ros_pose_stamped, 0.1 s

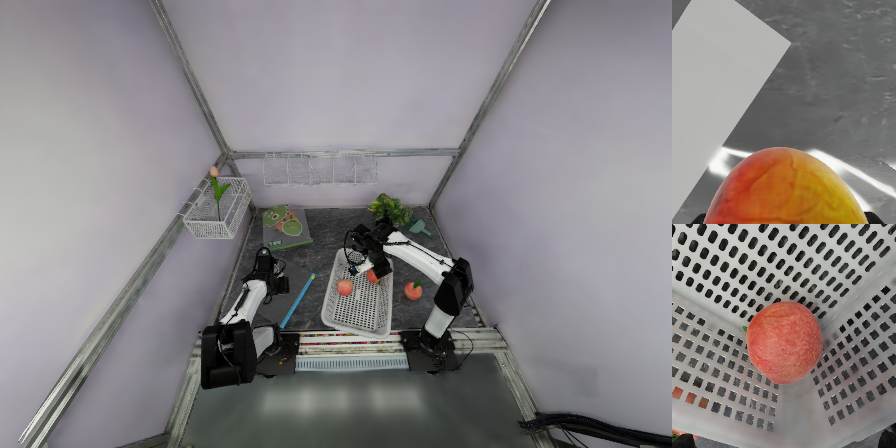R 255 -113 155, 9 -15 -98, 92 40 2, 90. L 212 309 41, 27 -6 -96, 12 -99 9, 66. Camera -115 66 884, 64 -2 -77, -2 -100 0
right_pose: {position: {x: 0.2550, y: -0.1131, z: 0.1555}, orientation: {x: 0.545, y: 0.834, z: -0.039, w: 0.079}}
right_gripper: {position: 0.0903}
left_pose: {position: {x: 0.2124, y: 0.3088, z: 0.0407}, orientation: {x: 0.988, y: 0.067, z: 0.134, w: 0.038}}
left_gripper: {position: 0.0663}

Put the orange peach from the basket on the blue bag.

right_gripper: {position: 0.0906}
left_pose: {position: {x: 0.2131, y: 0.3080, z: 0.0422}, orientation: {x: 0.987, y: 0.068, z: 0.139, w: 0.041}}
left_gripper: {position: 0.0522}
